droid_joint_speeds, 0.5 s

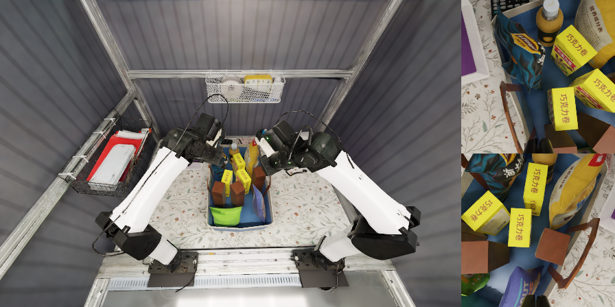R joints 44 92 113 -80 11 14, 280 -73 327, 48 23 -85, 46 -89 2, 0. L joints -33 93 112 -77 -10 -11, 332 125 319, 52 -15 -84, -32 -95 -2, 0. Camera -50 61 797, 63 -1 -77, -2 -100 -1

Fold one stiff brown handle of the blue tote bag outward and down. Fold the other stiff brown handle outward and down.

[-0.08, 0.20, -0.19, 0.19, 0.12, 0.13, 1.00, -0.05, 0.05, -0.35, 0.19, -0.10, -0.08, 1.00]
